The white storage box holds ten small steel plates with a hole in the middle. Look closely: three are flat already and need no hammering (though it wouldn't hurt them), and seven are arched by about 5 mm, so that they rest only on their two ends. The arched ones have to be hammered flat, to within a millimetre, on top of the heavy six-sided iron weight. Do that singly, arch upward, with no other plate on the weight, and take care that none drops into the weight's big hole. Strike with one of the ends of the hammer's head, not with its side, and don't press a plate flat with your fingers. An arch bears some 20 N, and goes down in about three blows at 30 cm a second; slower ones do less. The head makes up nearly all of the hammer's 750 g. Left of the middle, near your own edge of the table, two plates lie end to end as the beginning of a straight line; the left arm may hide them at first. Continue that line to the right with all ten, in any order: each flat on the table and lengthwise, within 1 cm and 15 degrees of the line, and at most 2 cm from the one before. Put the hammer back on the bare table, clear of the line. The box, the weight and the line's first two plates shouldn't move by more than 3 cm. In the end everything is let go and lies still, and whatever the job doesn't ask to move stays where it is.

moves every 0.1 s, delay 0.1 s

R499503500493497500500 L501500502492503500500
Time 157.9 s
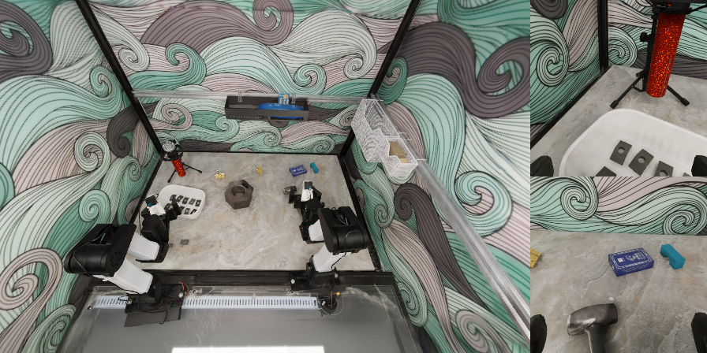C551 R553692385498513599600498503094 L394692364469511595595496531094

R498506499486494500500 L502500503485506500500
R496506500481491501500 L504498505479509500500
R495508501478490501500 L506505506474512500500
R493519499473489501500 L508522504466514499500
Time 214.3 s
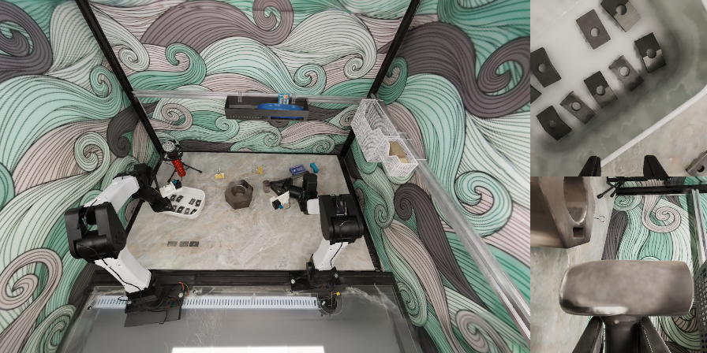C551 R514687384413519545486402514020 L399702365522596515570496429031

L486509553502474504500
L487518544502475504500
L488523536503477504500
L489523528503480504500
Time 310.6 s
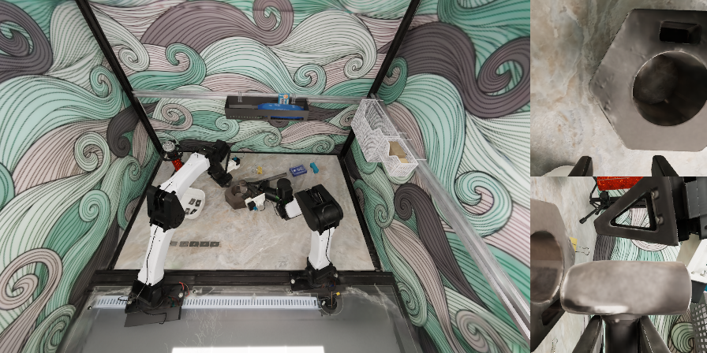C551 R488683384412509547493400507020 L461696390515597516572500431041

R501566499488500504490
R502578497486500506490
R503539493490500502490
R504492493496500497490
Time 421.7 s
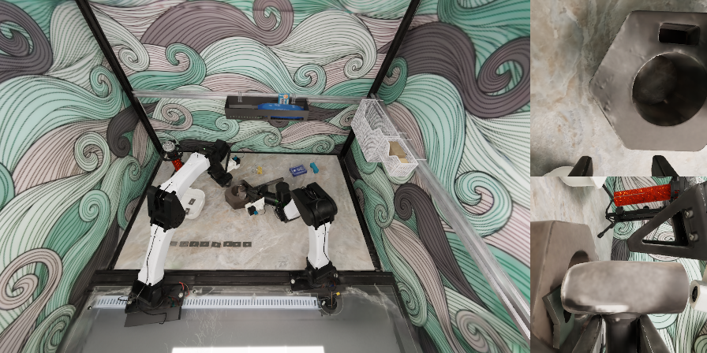C551 R487692380410516541491402518020 L461695390516597516572500431041

R505514510502506501490 L500502501
R503542512500506506490 L500502501
R504552511499506510490
R505515507502505506490
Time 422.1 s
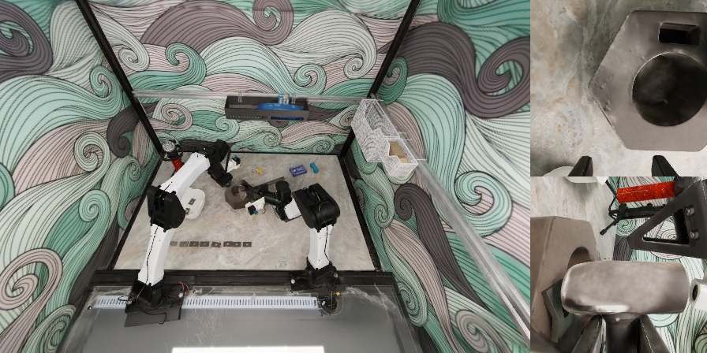C551 R486697381409511540495401515020 L461696390515598516572500431041

R507493507500507497490
R509480507496508489490
R509467508498508487490
R507486508501507494490
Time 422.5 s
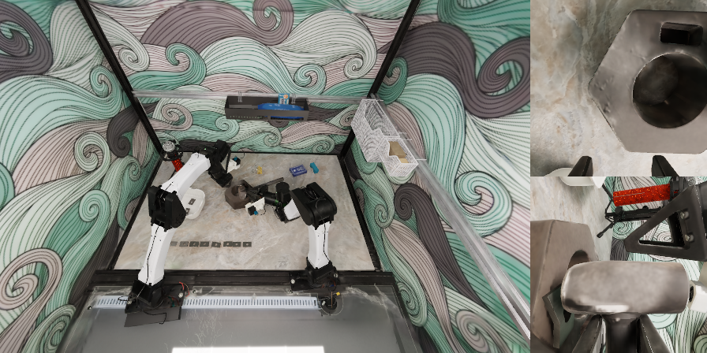C551 R487692380410516541491402518020 L461696391515598516572500431041

R505515510501506501490
R503543512499506506490
R504553510499506510490
R505515508503506506490
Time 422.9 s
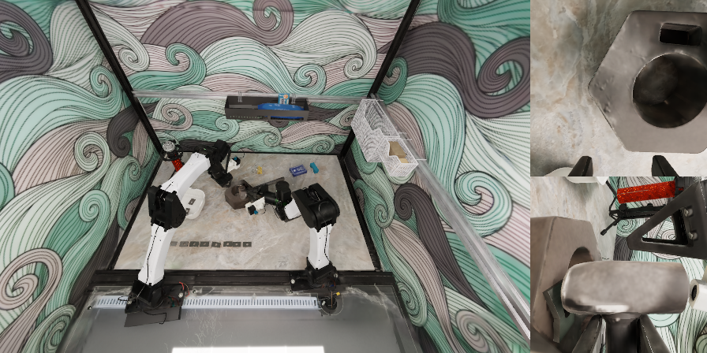C551 R486697381409511540495401515020 L461696390515598516572500431041

R507493506500507497490
R509481507496508489490
R509468507498508486490
R507487508501507494490
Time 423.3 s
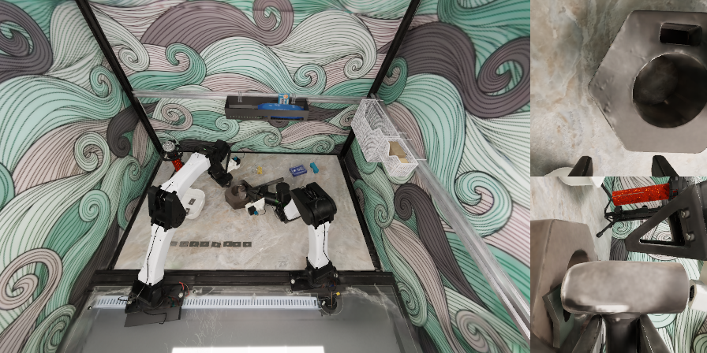C551 R487693380410515541491402517020 L461696390515598516572500431041

R504516510501506501490
R503543512499505506490
R503553510498505510490
R504513507503505506490
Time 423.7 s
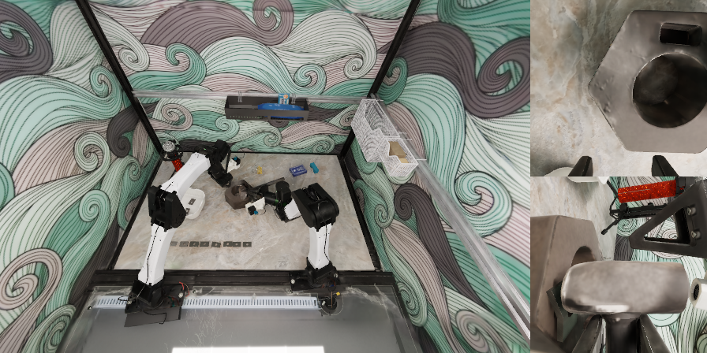C551 R486697381409510540495401515020 L461696390515598516572500431041

R507494507499507497490
R508481507496508489490
R508468507498508486490
R506488508501507494490
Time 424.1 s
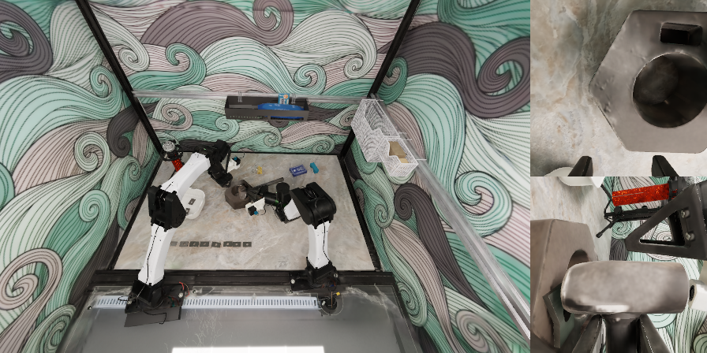C551 R487693381410515541492402517020 L461696391515598516572500431041

R505516509501506501490
R503544512499506506490
R503553510498505510490
R504514507502505506490
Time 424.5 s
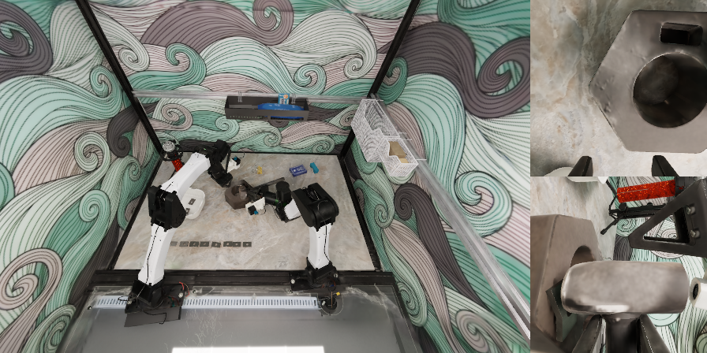C551 R486697381409510540496401515020 L461696391515598516572500431041

R506494506499506496490
R508481507495508489490
R508468507497508486490
R507488507501507494490
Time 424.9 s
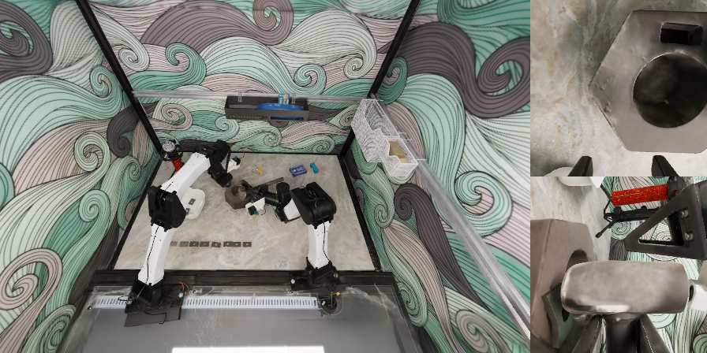C551 R487692381410515541492402517020 L461696391515598516572500431041

R505517509501506501490
R503544511499506506490
R503554509498505509490
R504517506502505506490
